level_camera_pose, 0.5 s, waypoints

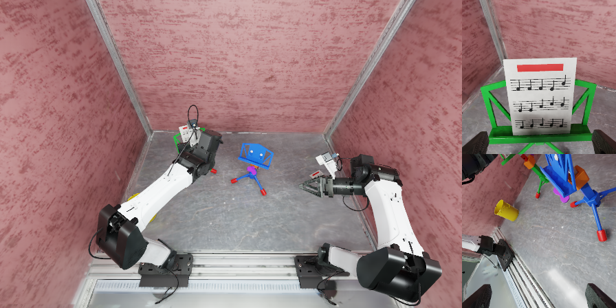R 285 582 335, -84 45 29, 54 67 51, 85. L -137 556 514, -37 38 85, 92 1 39, 91. Camera 863, 2 78 63, 100 -3 0
R571645334416545529554567551085 L466639378463538585592501539091

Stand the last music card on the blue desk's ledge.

R599671355448584517577538551086 L466638378462537585591500541092
